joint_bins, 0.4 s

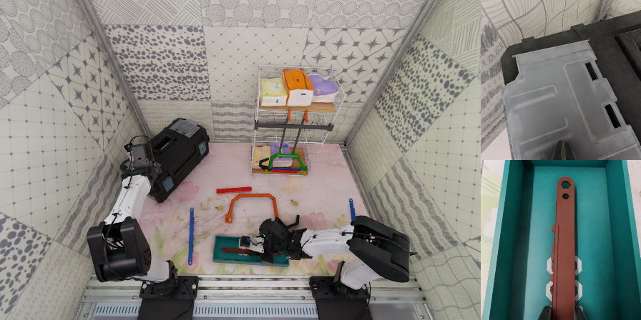R joints 61 90 30 7 -15 -21, 120 8 22, 5 63 -77, 100 -7 1, 18. L joints 12 85 65 -26 -21 -19, 386 452 203, 56 48 -67, 65 -76 1, 0. Camera -119 62 894, 63 -1 -78, 0 -100 1

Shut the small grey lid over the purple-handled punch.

128 128 128 128 128 128 0 129 129 124 133 129 129 0
